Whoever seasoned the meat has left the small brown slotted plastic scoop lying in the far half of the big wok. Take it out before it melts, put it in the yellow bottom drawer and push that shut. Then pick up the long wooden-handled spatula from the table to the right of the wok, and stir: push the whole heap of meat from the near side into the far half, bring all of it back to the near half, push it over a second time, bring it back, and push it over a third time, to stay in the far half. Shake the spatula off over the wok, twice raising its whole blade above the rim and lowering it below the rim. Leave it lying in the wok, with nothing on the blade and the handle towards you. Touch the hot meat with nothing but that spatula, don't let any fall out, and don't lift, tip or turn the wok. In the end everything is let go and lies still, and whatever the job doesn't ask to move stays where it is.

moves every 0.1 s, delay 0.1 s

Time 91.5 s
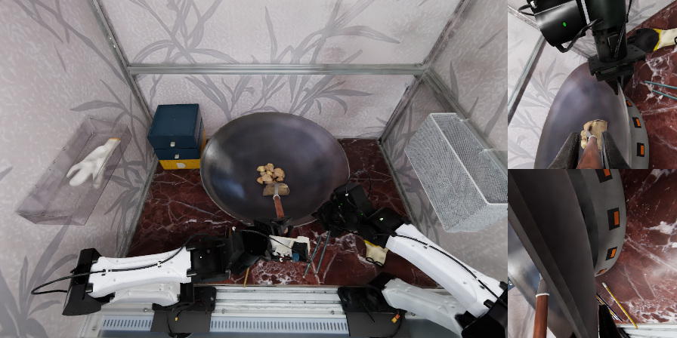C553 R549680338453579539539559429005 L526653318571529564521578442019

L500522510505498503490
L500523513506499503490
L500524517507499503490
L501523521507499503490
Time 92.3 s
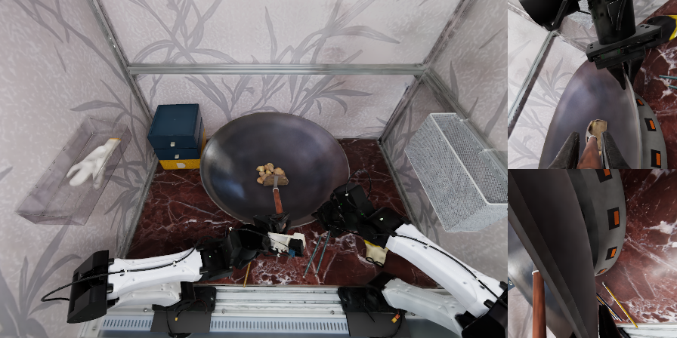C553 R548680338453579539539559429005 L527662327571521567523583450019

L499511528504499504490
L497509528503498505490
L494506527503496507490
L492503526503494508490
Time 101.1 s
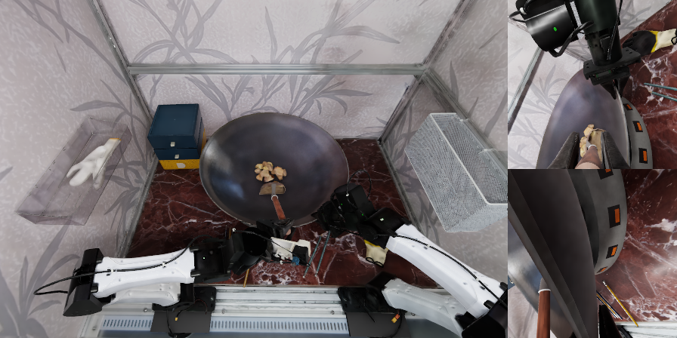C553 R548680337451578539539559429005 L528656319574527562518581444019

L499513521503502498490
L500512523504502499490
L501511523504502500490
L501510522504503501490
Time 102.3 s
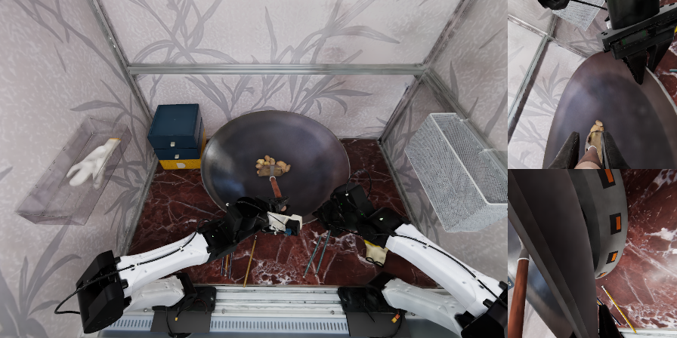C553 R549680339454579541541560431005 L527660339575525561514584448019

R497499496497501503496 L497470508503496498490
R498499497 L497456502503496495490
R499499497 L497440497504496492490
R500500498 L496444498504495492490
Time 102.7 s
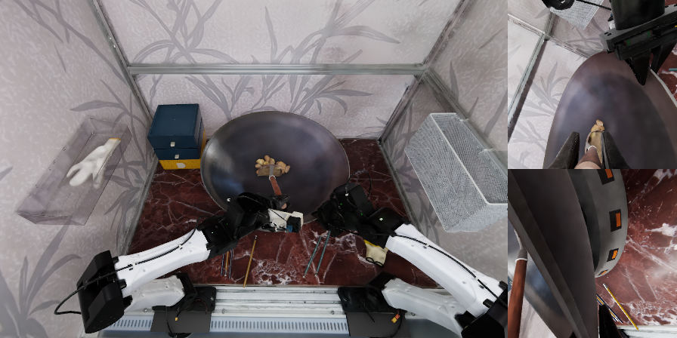C553 R549680338453578540539560430005 L527658339575528560513583446019

R500500498 L495454499505496492490
L495470501503497494490
L496483501501498496490
L498485500501499497490
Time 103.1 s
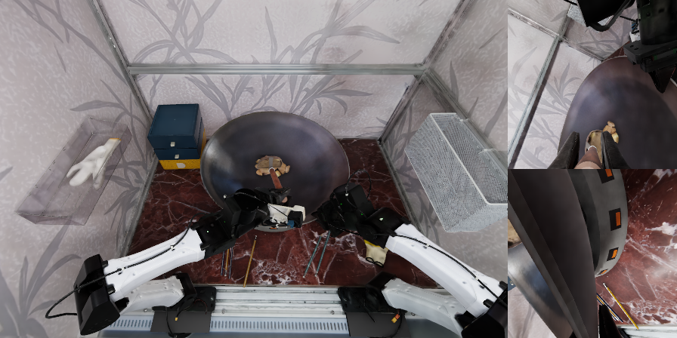C553 R548680338452579540539559430005 L527648339573523564518585450019

L499484499501499496490
L499483499501500496490
L500484499501500496490
L500488499501500497490
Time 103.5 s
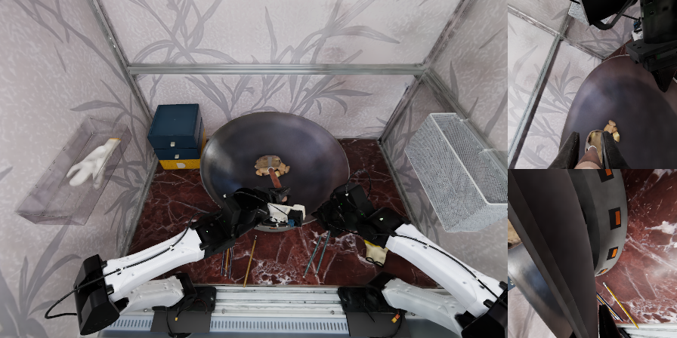C553 R548680338452579540539559429005 L526647340573522565519585450019

L500495499
hold
L501502499
L500502500
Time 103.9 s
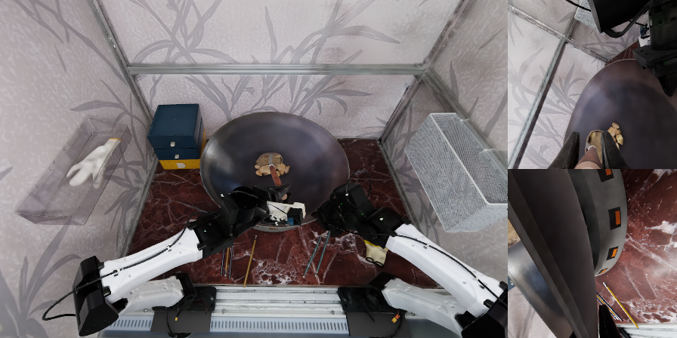C553 R548680338452579539539559429005 L526644339573519565521585451019

L500502500
L500502500
L500502500
L500502500
L500502500
hold
L500502500
L501497514500508499490
L503493527500515499490
L504493525500515499490
L505489522502511499490
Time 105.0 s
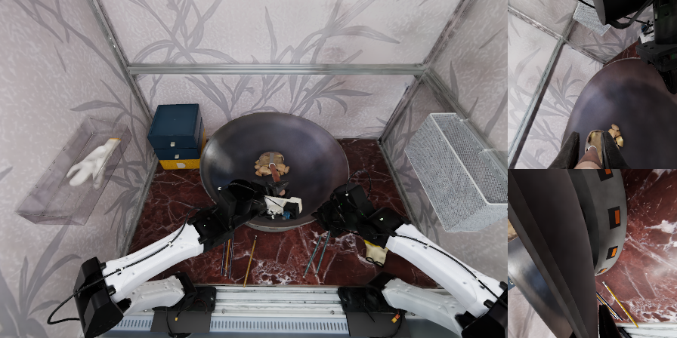C553 R548680338452579539539559429005 L525645345575521562519583448019

L505487513503509498490
L504484514504507498490
L501486514504504498490
L499489514504502499490
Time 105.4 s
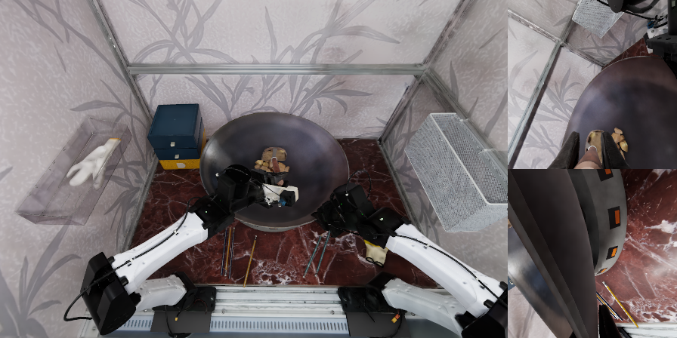C553 R548680338452579539539559429005 L525643350579521558517583446019

L500490513504502499490
L500489513503502499490
L500489514504501499490
L499489512504501499490
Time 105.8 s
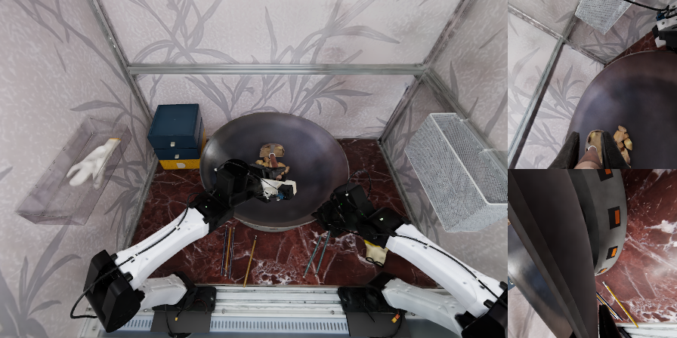C553 R548680338452579539539559429005 L524643354578521558517583447019

L500491512503501499490
L500491512503501499490
L500491512503501499490
L500491508503502499490
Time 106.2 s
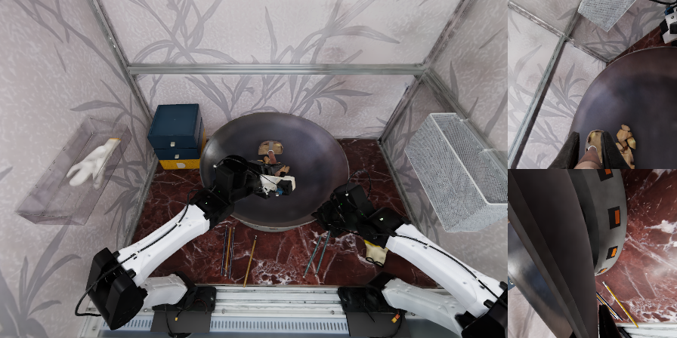C553 R548680338452579539539559429005 L523642357578521559518583447019

L501492506503502499490
L502492504503502499490
L502492504503502499490
L502492504503502499490
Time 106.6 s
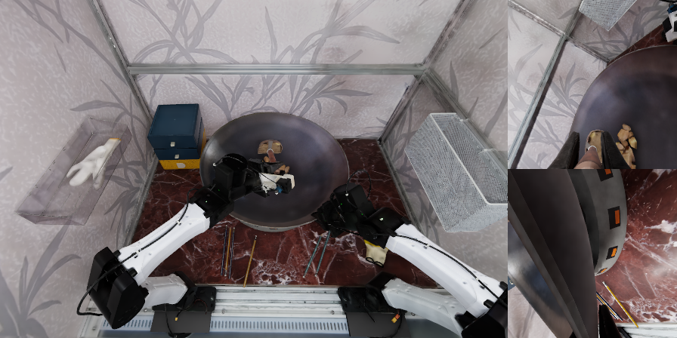C553 R548680338452579539539559429005 L523642358578521560518583447019

L502492504504502499490
L501493503503501499490
L501495502503501499490
L501496501
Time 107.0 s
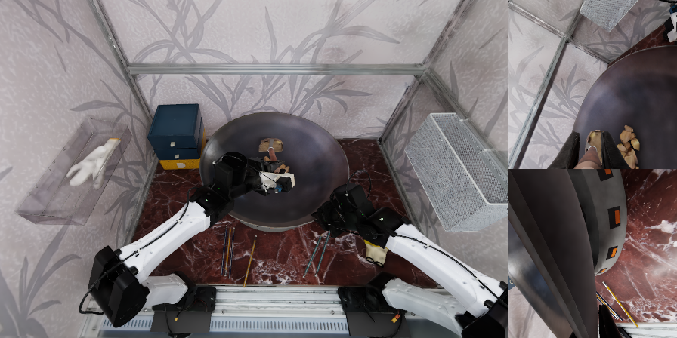C553 R548680338452579539539559429005 L523641358578520559518584448019

L501497501
hold
hold
hold
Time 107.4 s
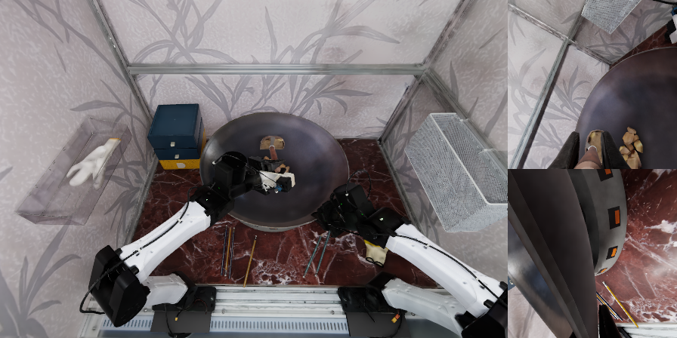C553 R548680338452579539539559429005 L524640359579518559518584449019

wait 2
L497499495499508498490
L495497491499515495490
L491497491498518494490
L490499490498519494490
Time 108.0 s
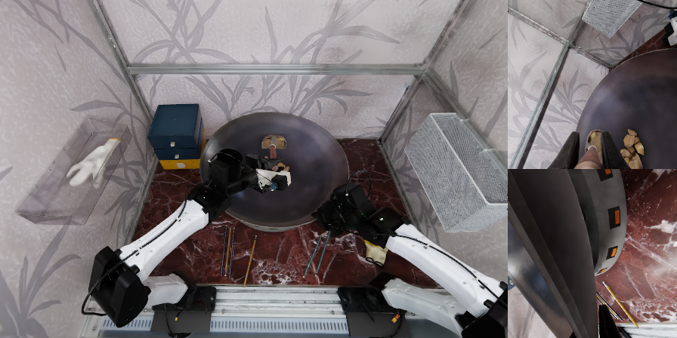C553 R548680338452579539539559429005 L521638360583515553518584448019

L490503492498517494490
L489507495499515495490
L494523504497510497490
L499538511494506500490
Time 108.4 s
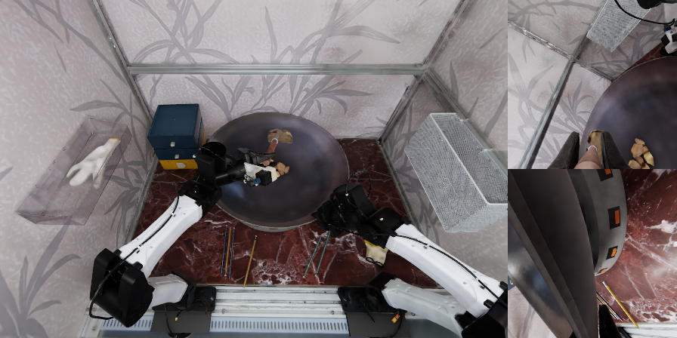C553 R548680338452579539539559429005 L517635361590508544517585450019

L503539509492503501490
L505535506493502501490
L504527503496502500490
L503524501496502500490
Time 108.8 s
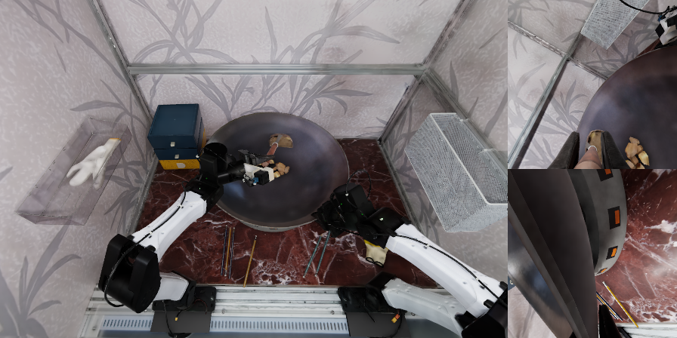C553 R548680338452579539539559429005 L518643365590510542515583447019

L503528499494501501490
L500531493491501502490
L499531489489501503490
L499531485487501503490
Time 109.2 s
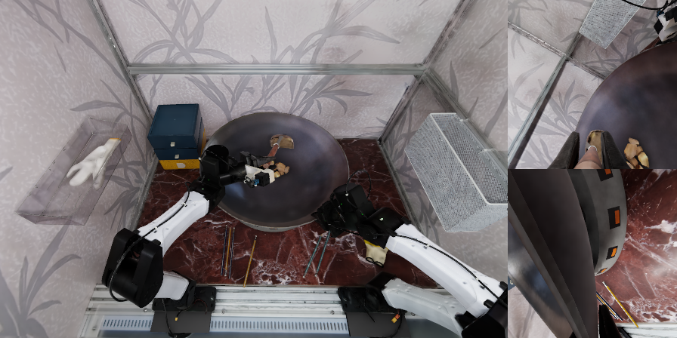C553 R548680338452579539539559429005 L518647365590511541515583446019

L498529483487501503490
L497527478486501504490
L496524475485501504490
L496521473485501504490
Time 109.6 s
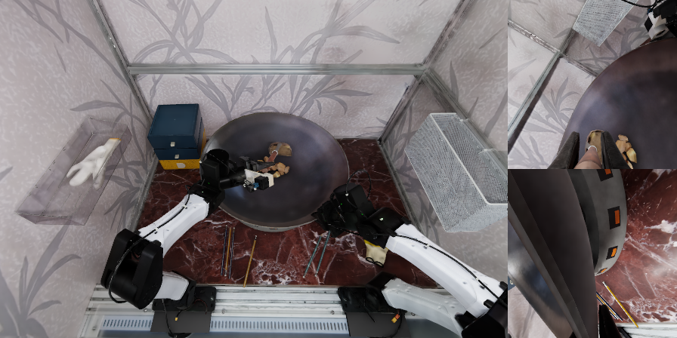C553 R548680338452579539539559429005 L517651363590514541514580442019

L496522473484501504490
L496523472484501504490
L496522471483501505490
L496523470482501505490
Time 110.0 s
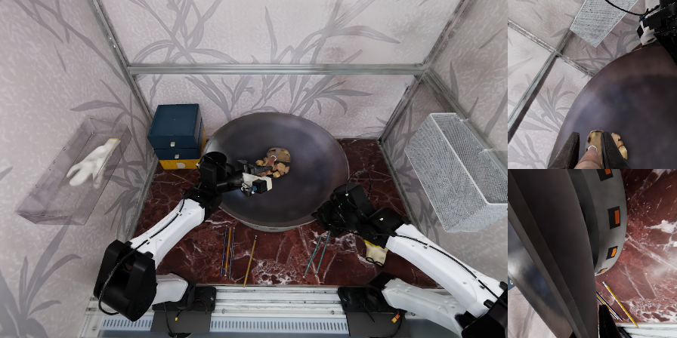C553 R548680338452579539539559429005 L516650358590516540513578439019

L496524470480502505490
L496526469479502505490
L496527468477502506490
L496529466476502506490
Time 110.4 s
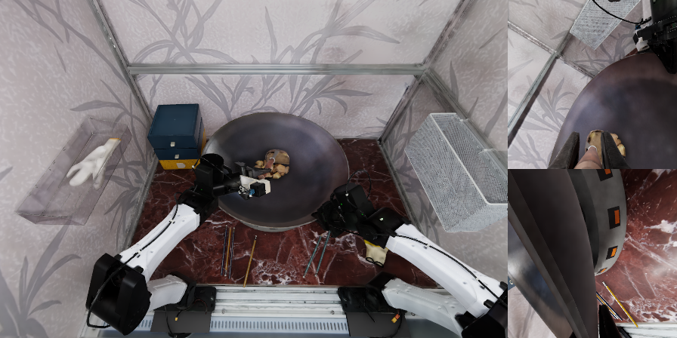C553 R548680338452579539539559429005 L515647354590517540513578439019

L496530465475502506490
L495530464474501506490
L494531465474501507490
L494531464473501507490
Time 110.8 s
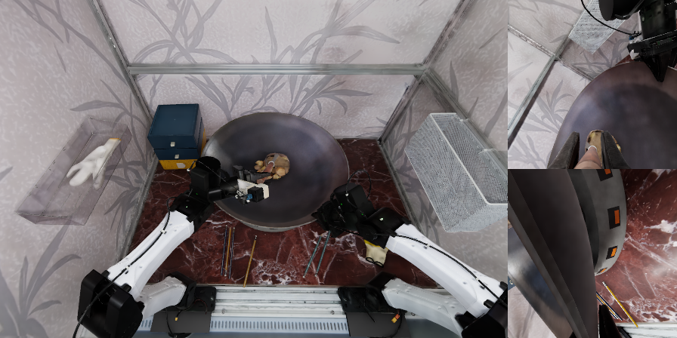C553 R548680338452579539539559429005 L513644347590518539512577437019

L494530465474501507490
L494524469478501506490
L495520472480501505490
L495517479481500505490
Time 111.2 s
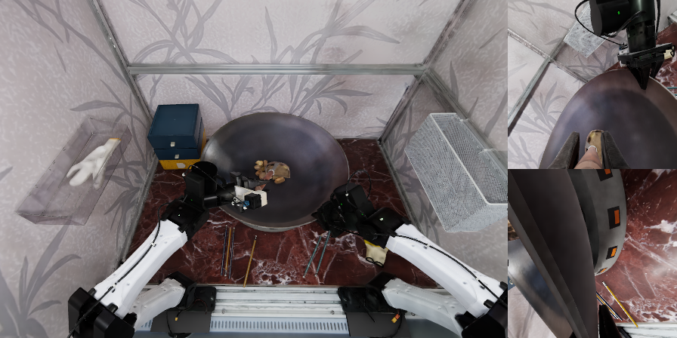C553 R548680338452579539539559429005 L512642339591521536510573432019

L496514483483500505490
L497501491484499505490
L497490497485500505490
L497473503488500504490
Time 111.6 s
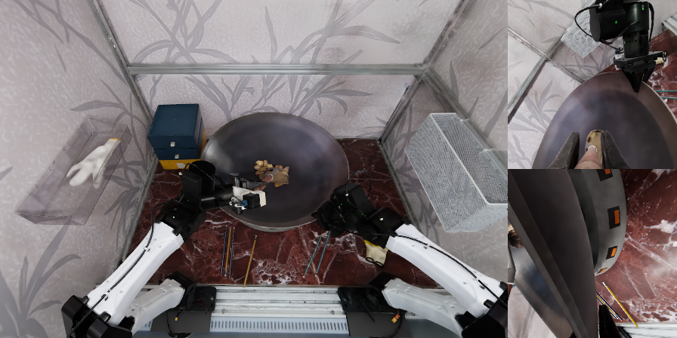C553 R548680338452579539539559429005 L511638337591524534509568427019

L497463506490500503490
L497479501490501503490
L497500495489502504490
L499520491488502505490
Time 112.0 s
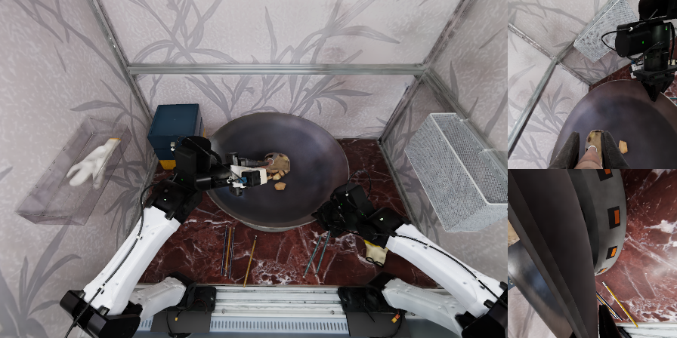C553 R548680338452579539539559429005 L511622341591522536511570429019

L499527492487502505490
L500523494489502504490
L500519494491502503490
L500517495492501503490
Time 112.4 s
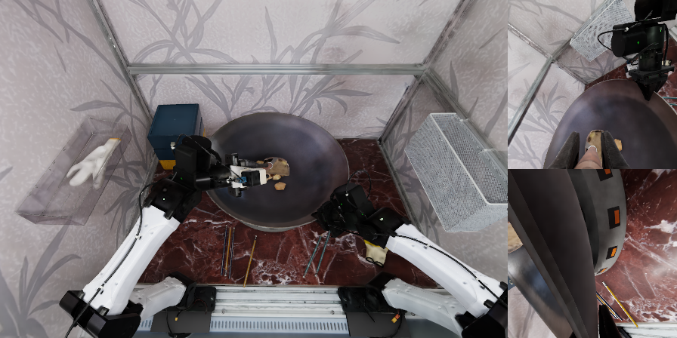C553 R548680338452579539539559429005 L511625339590526534509566426019

L500514496493501502490
L500511498495500502490
L500506498497500501490
hold
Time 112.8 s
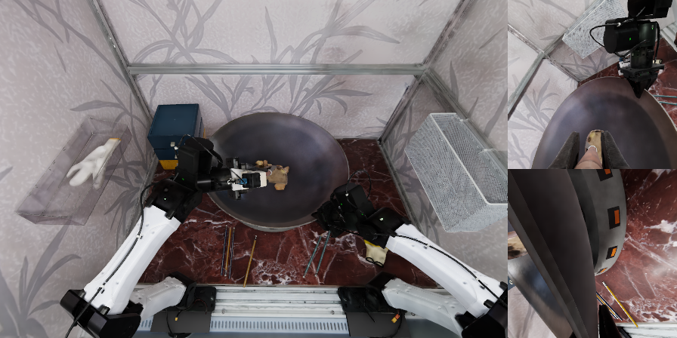C553 R548680338452579539539559429005 L510629338590530532507562422019

hold
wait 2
L505500511506495501490
L509502523512491503490
L512505529515488504490
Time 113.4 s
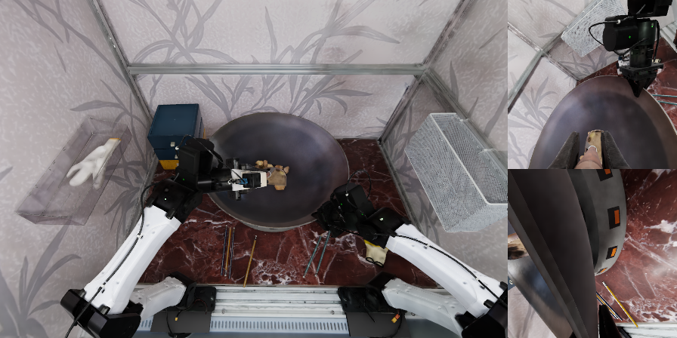C553 R548680338452579539539559429005 L511630339589531533508562422019

L514505531516488505490
L514504531517488505490
L514501530518488505490
L514500530519488504490
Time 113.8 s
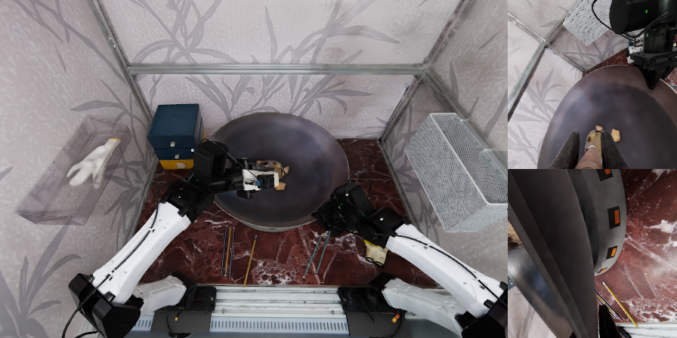C553 R548680338452579539539559429005 L515635345584534542509568427019

L514499530519488504490
L514499530519488504490
L514497530520488504490
L514496528519490503490
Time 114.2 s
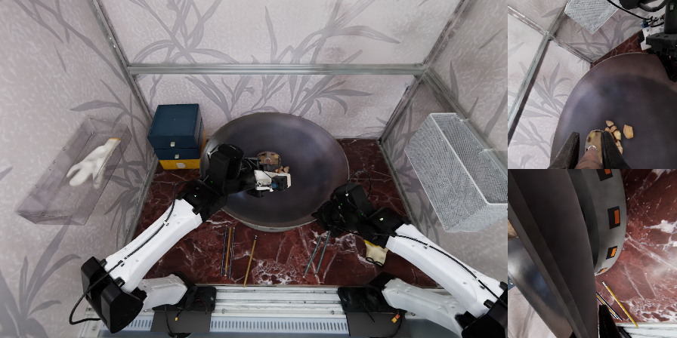C553 R548680338452579539539559429005 L521640353578534553510577437019

L515495527519491502490
L509505527515493502490
L504515527511495502490
L500511522509496502490
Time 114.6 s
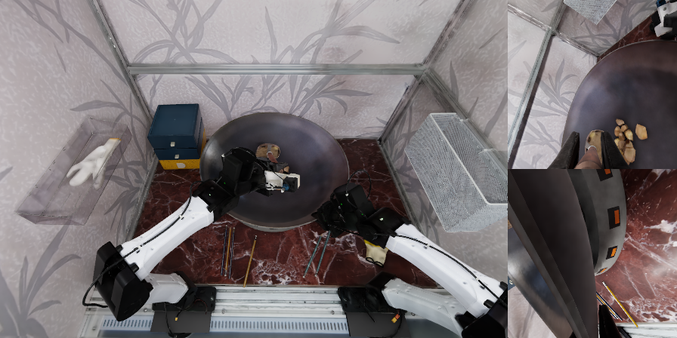C553 R548680338452579539539559429005 L525645358575532558509582443019

L499505519508497500490
L497496519510498497490
L495498517508497497490
L495503515506497498490
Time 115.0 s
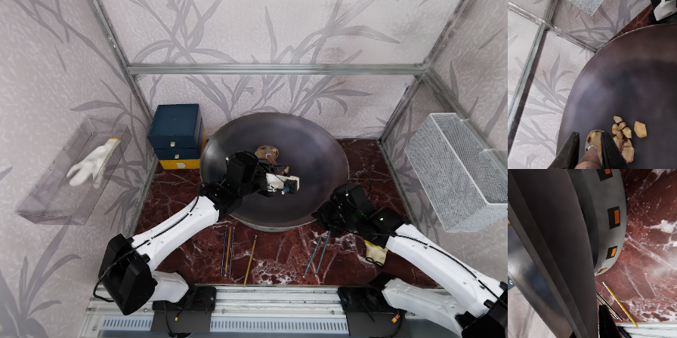C553 R548680338452579539539559429005 L525651361574533559508582444019

L497505505502497499490
L497505498500497500490
L497510492496497500490
L496515486493497501490
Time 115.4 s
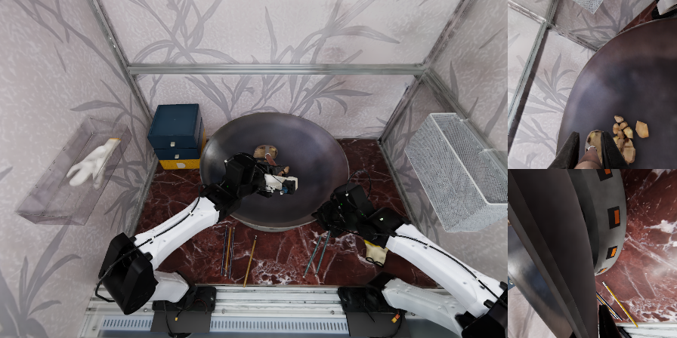C553 R548680338452579539539559429005 L525653362574532560509583445019

L495520481489496502490
L495525476485496503490
L495524475483496503490
L494523474481496504490
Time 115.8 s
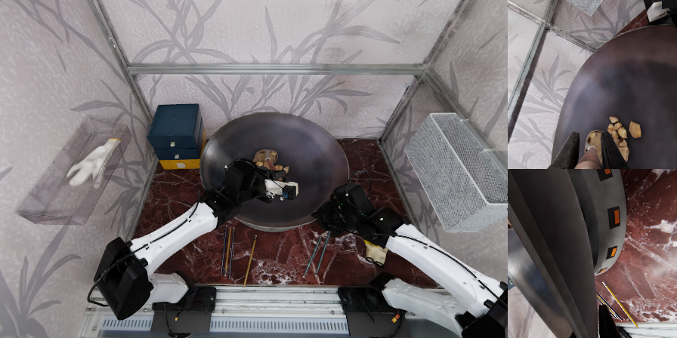C553 R548680338452579539539559429005 L525654358574532559510582443019

L495521473480497504490
L496521470478497504490
L496517471479497504490
L496515470478498503490
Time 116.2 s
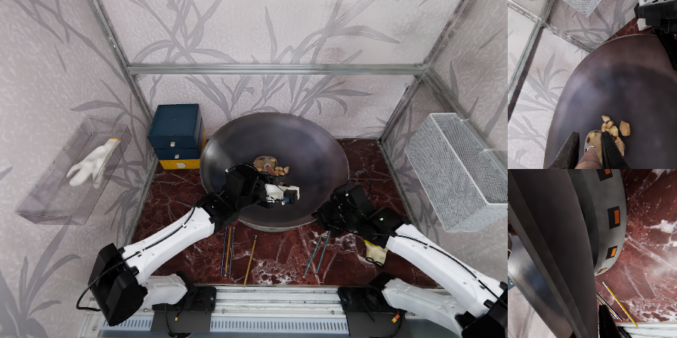C553 R548680338452579539539559429005 L525654352573536559511578438019

L497512470478498503490
L498510469478498502490
L499507468478498502490
L498505469479498502490
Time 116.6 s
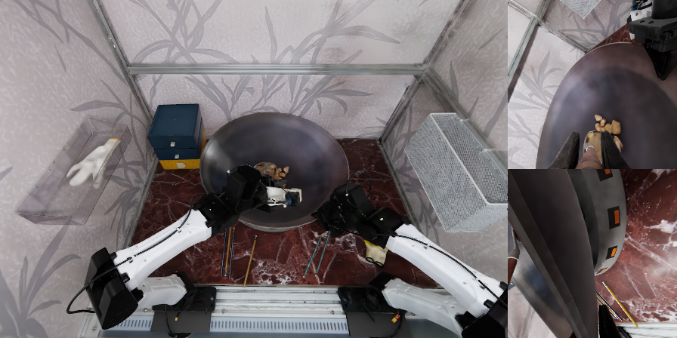C553 R548680338452579539539559429005 L525651346572540557512574433019

L498503467481499501490
L498501465482500501490
L500500467484501500490
L502497470486502499490
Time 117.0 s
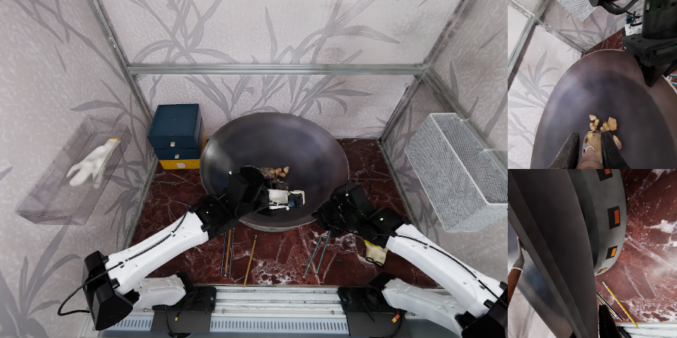C553 R548680338452579539539559429005 L525649341572542556513570430019

L502494478488501499490
L501490485490501499490
L500481493492499498490
L500473500495499498490
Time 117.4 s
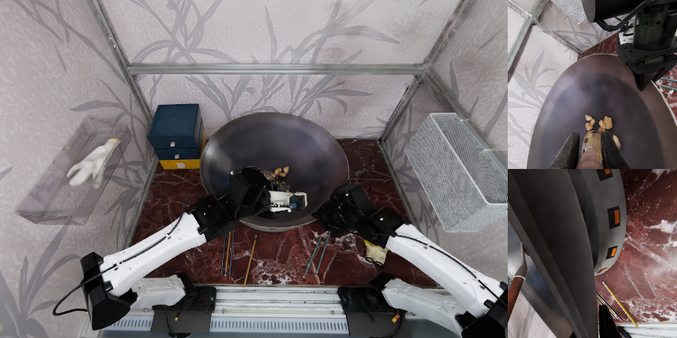C553 R548680338452579539539559429005 L526646338572544554512568428019

L503458505497499499490
L503444509
L502454506
L496474505
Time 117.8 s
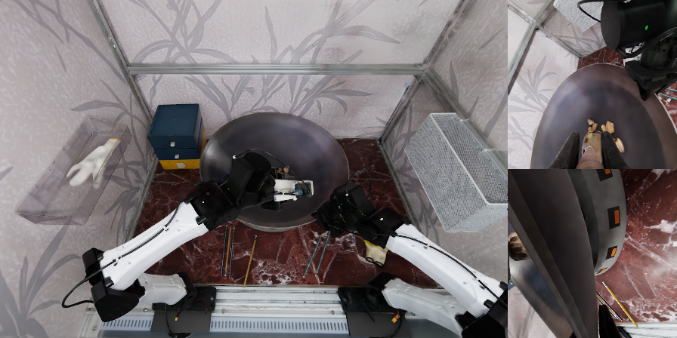C553 R548680338452579539539559429005 L529630339574543551514565425019

L493497503500497503490
L493506504499497504490
L494502505500496502490
L496498506501497501490
